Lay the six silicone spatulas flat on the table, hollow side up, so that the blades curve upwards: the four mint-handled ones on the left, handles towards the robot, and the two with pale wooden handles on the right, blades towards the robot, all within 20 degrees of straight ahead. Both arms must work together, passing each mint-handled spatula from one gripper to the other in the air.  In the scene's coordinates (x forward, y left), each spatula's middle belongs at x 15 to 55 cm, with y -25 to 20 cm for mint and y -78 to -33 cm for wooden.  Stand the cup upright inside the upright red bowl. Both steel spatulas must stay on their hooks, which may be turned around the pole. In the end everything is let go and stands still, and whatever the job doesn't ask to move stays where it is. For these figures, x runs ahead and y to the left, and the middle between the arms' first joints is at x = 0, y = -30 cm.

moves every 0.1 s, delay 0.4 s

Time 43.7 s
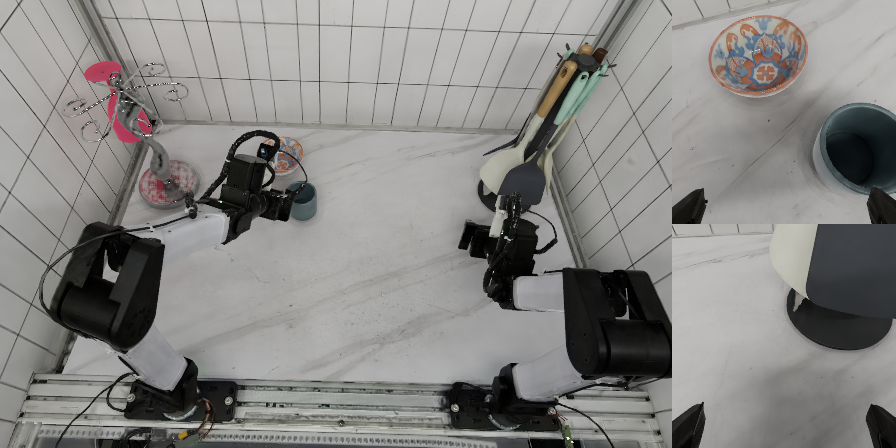C557 R593694377514548586599499484093 L467685395517566573596506472093

L517499499492505499500
L515499498493504499500
L514499499494504500500
L514499499494504500500
L514498500494504500500
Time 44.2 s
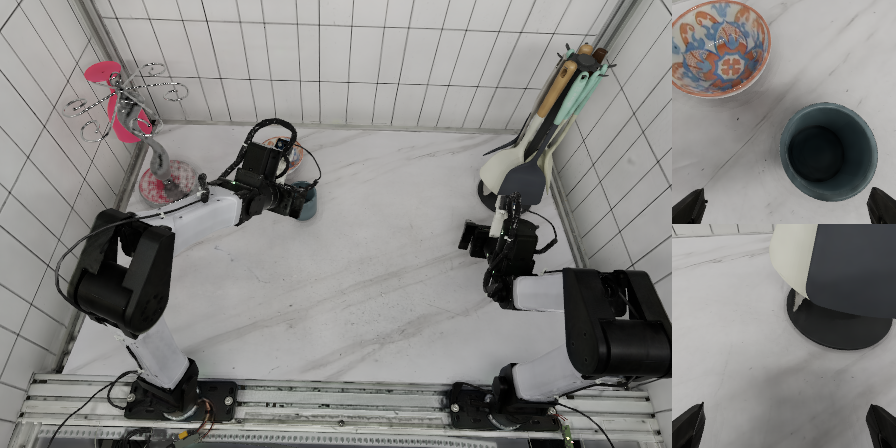C557 R593694377514548586599499484093 L474686394521575563594504465093

L512498500495504499500
L509498499497503499500
L506499498
L505498499
L505498500
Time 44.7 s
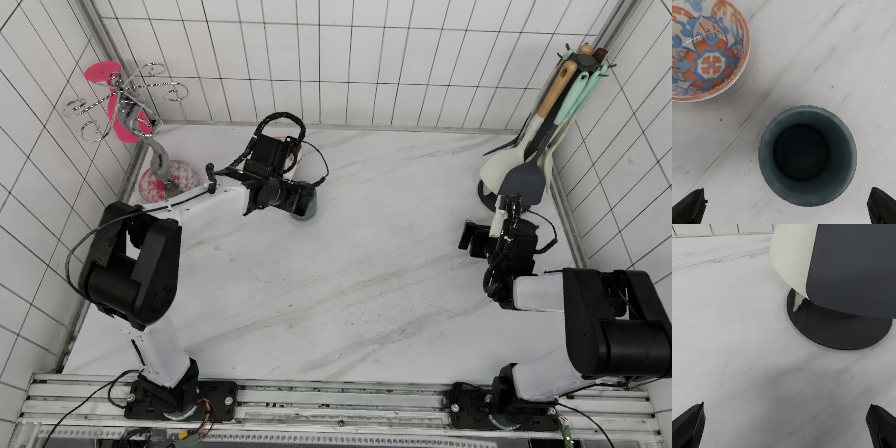C557 R593694377514548586599499484093 L478686394523579557592502461093

L505498500
L505497501
L504497501
L502498501
hold
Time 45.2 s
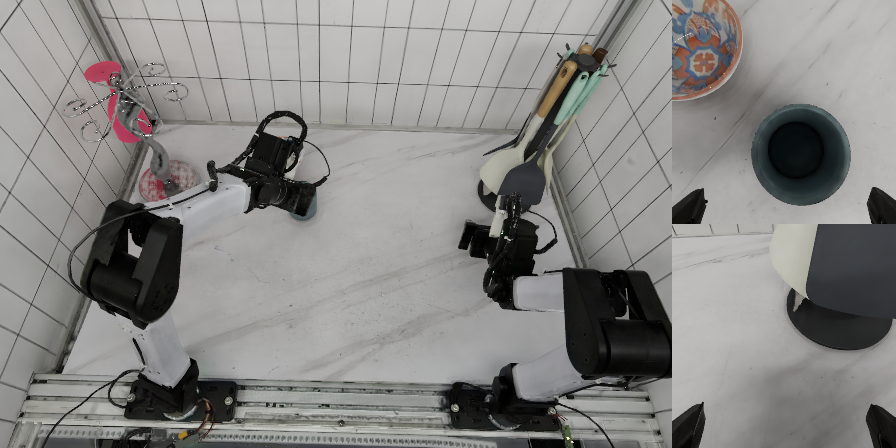C557 R593694377514548586599499484093 L478687394523580555592501460093

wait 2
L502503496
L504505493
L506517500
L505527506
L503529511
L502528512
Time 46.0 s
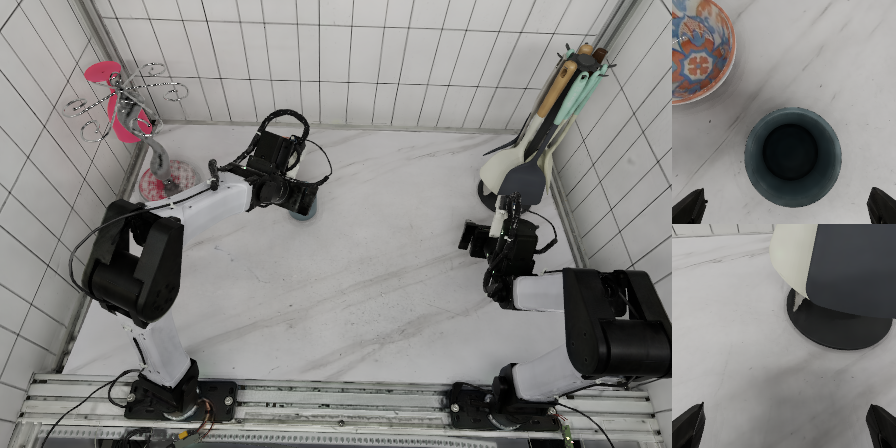C557 R593694377514548586599499484093 L480686394525580555591500459093

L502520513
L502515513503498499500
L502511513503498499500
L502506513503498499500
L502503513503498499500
